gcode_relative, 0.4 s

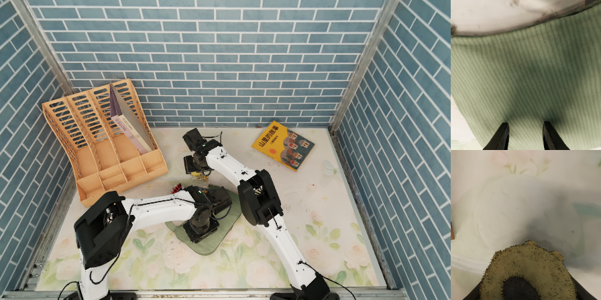R 487 57 38, 37 26 -89, 28 -95 -16, 63. L 206 16 34, 2 0 -100, 54 -84 1, 37. Camera -127 -59 891, 64 0 -77, 0 -100 0

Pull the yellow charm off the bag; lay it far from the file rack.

T1 G91 G1 X-0.4 Y-2.2 Z5.9 A0.1 B-0.4 C0.0 S57.8
T2 G91 G1 X0.0 Y0.0 Z0.0 A-0.2 B-0.1 C-0.2 S35.8
